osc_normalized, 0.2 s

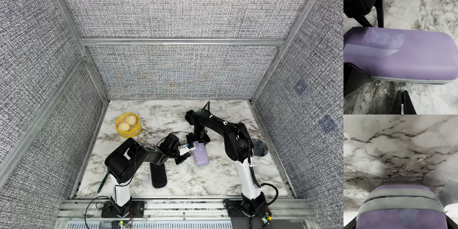R 336 -90 30, -19 -3 -98, 17 -98 0, 83. L 271 -33 30, 18 -78 -60, -97 -24 1, 3. Camera -123 68 887, 64 0 -77, 0 -100 0

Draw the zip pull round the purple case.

[-0.009, -0.004, -0.022, -0.002, -0.001, -0.002, -0.57, 0.005, -0.002, -0.040, -0.001, 0.014, -0.008, 1.00]
